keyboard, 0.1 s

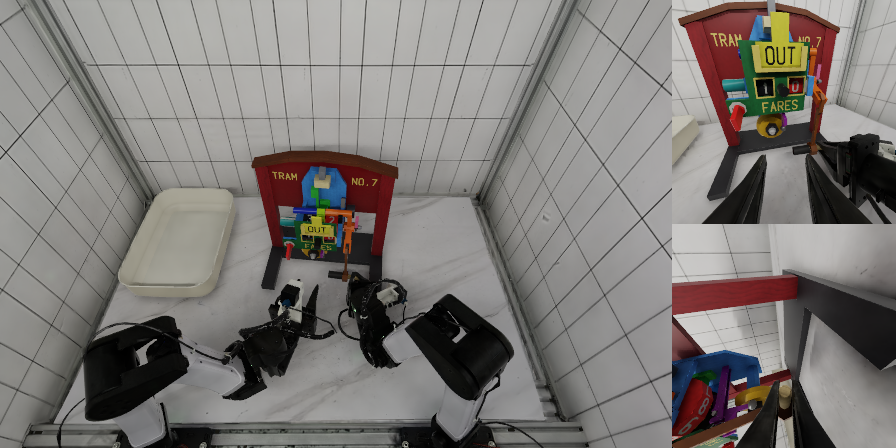R 53 801 489, -16 30 94, -5 95 -31, 11. L -67 713 409, 31 -1 95, 95 1 -31, 40. Camera 880, 0 76 64, 100 0 0

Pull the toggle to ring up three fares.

R> x11
